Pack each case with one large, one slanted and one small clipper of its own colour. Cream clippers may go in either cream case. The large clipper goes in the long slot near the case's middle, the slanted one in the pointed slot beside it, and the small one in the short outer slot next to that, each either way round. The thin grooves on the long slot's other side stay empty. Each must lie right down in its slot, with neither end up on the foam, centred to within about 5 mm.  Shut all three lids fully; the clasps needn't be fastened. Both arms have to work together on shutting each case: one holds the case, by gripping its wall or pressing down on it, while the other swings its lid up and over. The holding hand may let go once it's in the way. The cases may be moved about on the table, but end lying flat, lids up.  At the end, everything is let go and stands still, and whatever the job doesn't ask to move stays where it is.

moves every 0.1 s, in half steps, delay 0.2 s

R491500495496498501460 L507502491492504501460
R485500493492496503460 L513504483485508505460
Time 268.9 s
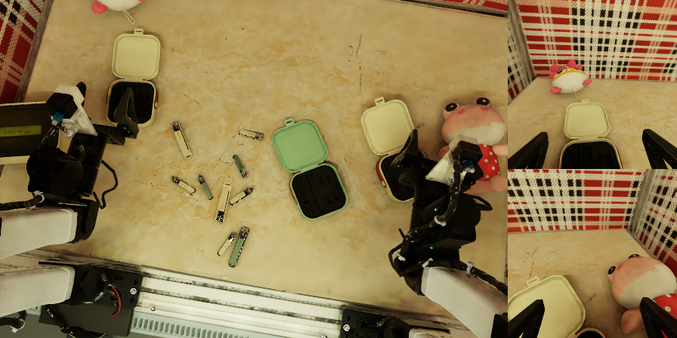C580 R589660295530522593595497470089 L431653319516508598599494484089

R456498477477492508460 L537506453459518511460
R427494466466486512480 L558516425436530519480
R394498449446480515489 L582536399408542532490
R382514437426480517500 L591574379380546543500
R375538420407480514500 L597606354360548557500
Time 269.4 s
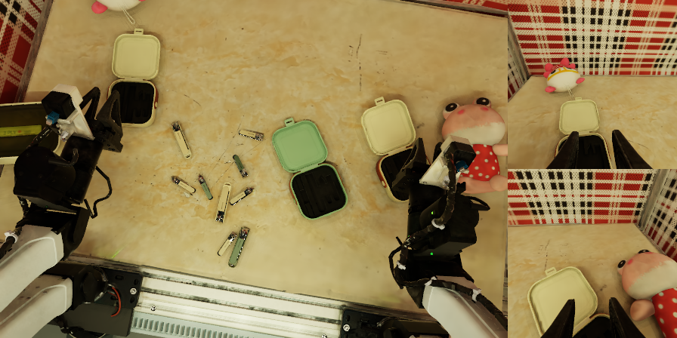C580 R581656293523530593597498477031 L436646314522516596598496478031

R376560404396480510500 L598604325351552568500
R386566390393482502500 L579580322368546569500
R395558386396482498500 L552566333384540569500
R420546398412488493500 L512560366414524557500
R438534411428490492500 L476552405444508542500
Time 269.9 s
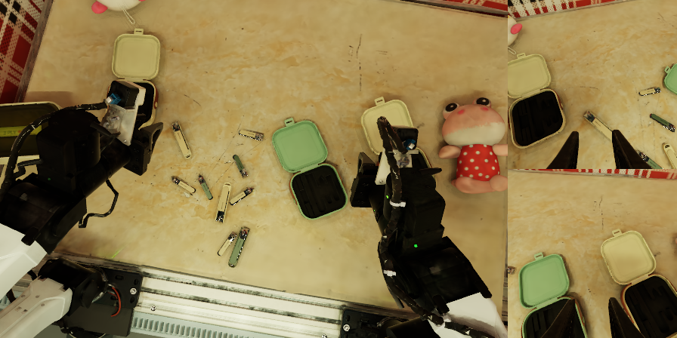C580 R551654284499569573600502499031 L457652298536570562588498452031

R468524430450496494500 L459536440470498525500
R485514450467500498500 L471516471484496515500
R499506468482502499500 L483504487493496507500
R499500482490502500500 L491498493497496505500
R496496490494500499500 L493496497
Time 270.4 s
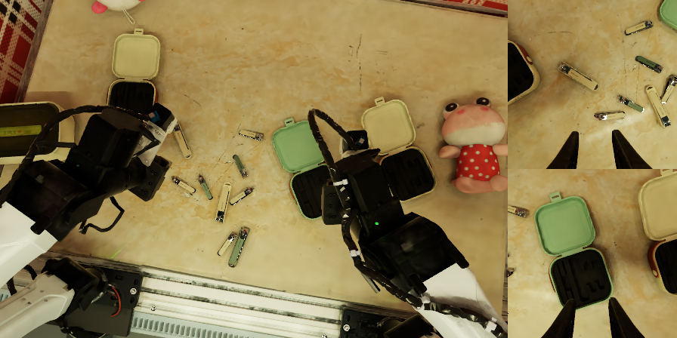C580 R540659273498589545600500506031 L458659285524590535583500444031

R495494495 L496496499
R493492497 L498494502
R496494499 L500494502
L502496502
L502498502
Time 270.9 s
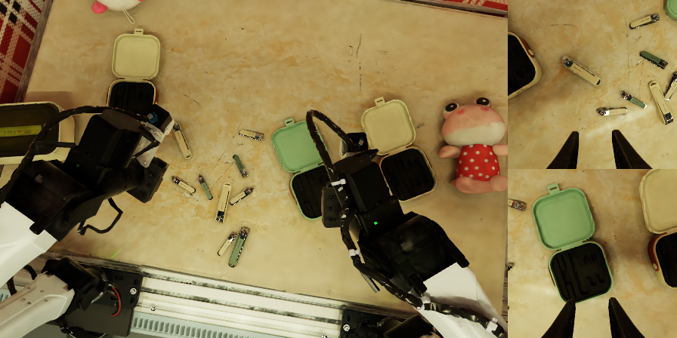C580 R540659271498591541600499505031 L456659284521592534584501446031

hold
hold
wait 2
L511498504498508500500
L518498509496516501500
L550500522489540508500
